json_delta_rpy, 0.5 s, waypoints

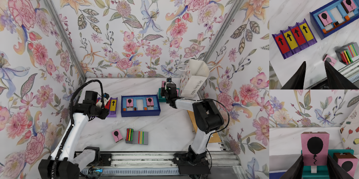R 501 -203 130, 89 -2 -45, -2 -100 1, 54. L 249 253 190, 43 -22 -88, -45 -89 0, 49. Camera -135 57 881, 64 0 -77, -1 -100 0

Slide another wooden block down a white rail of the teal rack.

{"right": {"position": {"x": 10.8, "y": 3.9, "z": 1.0}, "rotation": {"roll": -0.3, "pitch": 0.8, "yaw": 0.5}, "grip": 0.43}, "left": {"position": {"x": 0.1, "y": 0.1, "z": 0.1}}}
